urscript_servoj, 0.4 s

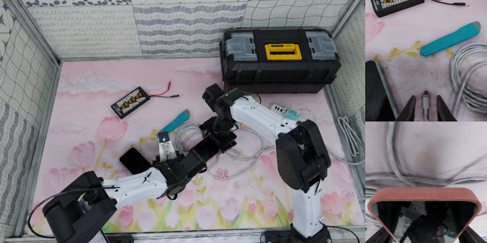R joints 30 122 94 -63 -14 83, 322 -65 47, -16 20 -97, -80 -60 1, 73. L joints -56 98 48 -19 -45 -58, 285 98 57, 70 18 -69, 23 -97 -2, 25. Camera -18 42 921, 44 0 -90, -3 -100 -1
servoj([0.5155, 2.1307, 1.6334, -1.0968, -0.2391, 1.4423]) # right
rq_move(42) # right
servoj([-0.9733, 1.7027, 0.8435, -0.3388, -0.7854, -1.0194]) # left
rq_move(182) # left

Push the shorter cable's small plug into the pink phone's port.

rq_move(87) # right
servoj([-0.9880, 1.7604, 0.7729, -0.1960, -0.7981, -1.0337]) # left
rq_move(185) # left
